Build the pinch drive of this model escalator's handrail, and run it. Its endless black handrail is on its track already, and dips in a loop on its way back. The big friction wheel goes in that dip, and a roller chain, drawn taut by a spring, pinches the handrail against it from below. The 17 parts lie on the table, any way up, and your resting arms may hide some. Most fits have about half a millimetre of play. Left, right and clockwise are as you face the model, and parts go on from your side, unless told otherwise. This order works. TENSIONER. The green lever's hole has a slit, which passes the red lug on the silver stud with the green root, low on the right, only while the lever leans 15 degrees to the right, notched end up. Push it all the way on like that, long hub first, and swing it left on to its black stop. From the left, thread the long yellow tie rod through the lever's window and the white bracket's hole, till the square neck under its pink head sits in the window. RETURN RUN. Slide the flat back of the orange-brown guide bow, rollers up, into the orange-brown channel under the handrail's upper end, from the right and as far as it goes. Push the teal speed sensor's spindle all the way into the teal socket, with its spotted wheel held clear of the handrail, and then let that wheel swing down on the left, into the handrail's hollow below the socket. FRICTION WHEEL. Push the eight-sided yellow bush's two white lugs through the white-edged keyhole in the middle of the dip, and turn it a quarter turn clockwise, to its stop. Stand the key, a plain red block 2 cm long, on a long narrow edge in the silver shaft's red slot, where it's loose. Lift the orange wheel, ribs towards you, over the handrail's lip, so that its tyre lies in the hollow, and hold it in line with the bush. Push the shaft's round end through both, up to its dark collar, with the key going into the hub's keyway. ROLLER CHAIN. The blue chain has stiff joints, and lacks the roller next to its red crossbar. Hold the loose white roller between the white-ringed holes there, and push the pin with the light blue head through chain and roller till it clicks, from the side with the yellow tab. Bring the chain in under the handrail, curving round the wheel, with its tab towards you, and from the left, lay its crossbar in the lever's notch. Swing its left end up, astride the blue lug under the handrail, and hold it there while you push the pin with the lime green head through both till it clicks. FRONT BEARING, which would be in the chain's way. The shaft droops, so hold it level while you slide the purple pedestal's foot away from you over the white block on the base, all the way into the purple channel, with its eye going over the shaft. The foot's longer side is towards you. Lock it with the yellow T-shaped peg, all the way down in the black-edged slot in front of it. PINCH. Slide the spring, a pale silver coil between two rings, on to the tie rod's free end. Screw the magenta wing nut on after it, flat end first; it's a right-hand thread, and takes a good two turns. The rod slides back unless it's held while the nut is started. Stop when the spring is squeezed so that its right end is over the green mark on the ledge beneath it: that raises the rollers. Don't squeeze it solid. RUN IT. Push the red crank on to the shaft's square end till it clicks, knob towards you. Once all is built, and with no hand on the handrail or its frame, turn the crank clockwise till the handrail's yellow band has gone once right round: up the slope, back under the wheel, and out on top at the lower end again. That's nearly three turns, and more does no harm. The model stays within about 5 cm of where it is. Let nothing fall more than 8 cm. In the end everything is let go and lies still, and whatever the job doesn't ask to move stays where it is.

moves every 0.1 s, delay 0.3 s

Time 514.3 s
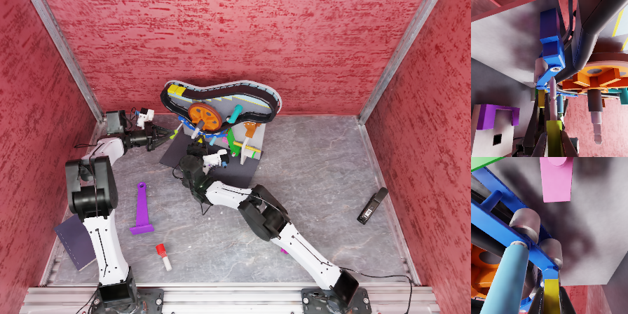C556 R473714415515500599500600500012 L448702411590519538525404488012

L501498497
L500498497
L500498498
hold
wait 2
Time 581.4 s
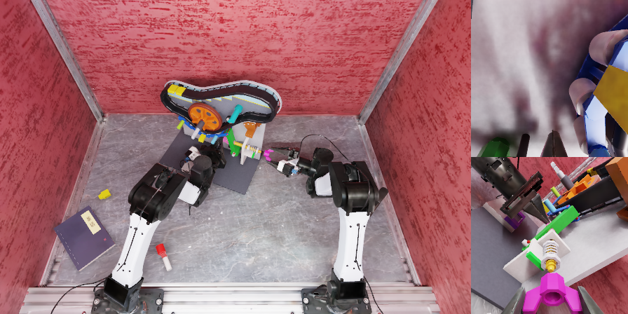C556 R534714397406498534522421557045 L489715416525499597468406508000

R496502501
R497502501
R497503501
R497503501
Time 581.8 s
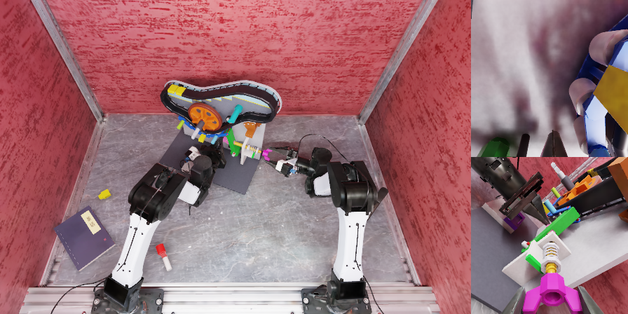C556 R533714397406498533522420556045 L489715416525499597468406508000

R497503501
R497503500
R497503500
R497504500
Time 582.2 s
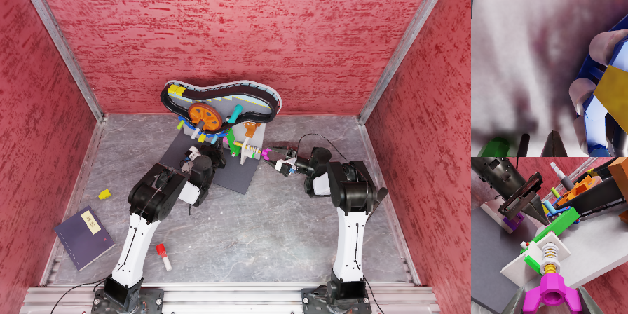C556 R532714398406497533522420556045 L489715416525499597468406508000

R497504500
R497503501
R498502501
R498502501
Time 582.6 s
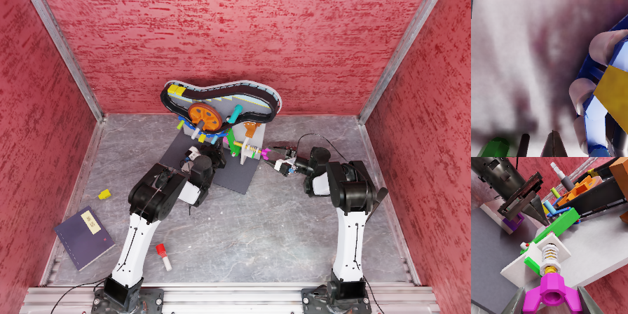C556 R532714398406497533522420556045 L489715416525499597468406508000

R498502501
R498502501
R497502501
R497503500
